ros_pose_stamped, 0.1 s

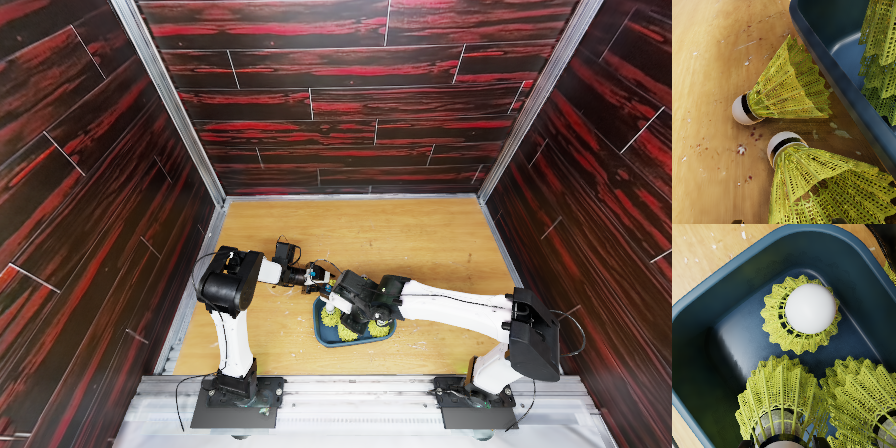R 166 24 124, 17 33 -93, 89 -46 0, 25. L 316 80 42, 2 -92 -39, -94 12 -33, 35. Camera -118 45 884, 63 2 -77, 0 -100 -2
right_pose: {position: {x: 0.1663, y: 0.0242, z: 0.1243}, orientation: {x: -0.839, y: -0.510, z: -0.161, w: 0.097}}
right_gripper: {position: 0.0247}
left_pose: {position: {x: 0.3157, y: 0.0800, z: 0.0423}, orientation: {x: 0.482, y: -0.681, z: 0.458, w: 0.308}}
left_gripper: {position: 0.0351}

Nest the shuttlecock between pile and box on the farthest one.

right_pose: {position: {x: 0.1619, y: 0.0242, z: 0.1186}, orientation: {x: -0.835, y: -0.518, z: -0.158, w: 0.097}}
right_gripper: {position: 0.0192}
left_pose: {position: {x: 0.3214, y: 0.0769, z: 0.0414}, orientation: {x: 0.483, y: -0.683, z: 0.464, w: 0.293}}
left_gripper: {position: 0.0265}
